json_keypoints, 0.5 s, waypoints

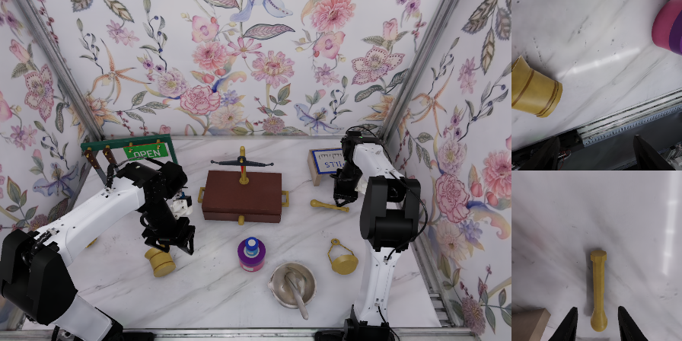R 410 -327 60, 1 4 -100, -98 21 -1, 37. L 200 144 141, -22 -21 -95, -19 -95 25, 68. Camera -144 -53 865, 64 0 -77, -1 -100 0
{"right": {"points": [408.0, -331.9, 179.8, 437.9, -333.6, 60.1, 381.7, -321.3, 59.7]}, "left": {"points": [226.7, 168.9, 255.2, 191.8, 102.0, 152.0, 208.9, 185.7, 129.7]}}

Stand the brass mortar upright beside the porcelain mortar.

{"right": {"points": [407.9, -331.9, 179.9, 437.2, -333.6, 60.2, 382.2, -321.6, 59.8]}, "left": {"points": [239.7, 216.3, 221.3, 228.2, 153.1, 108.4, 197.4, 247.1, 102.5]}}
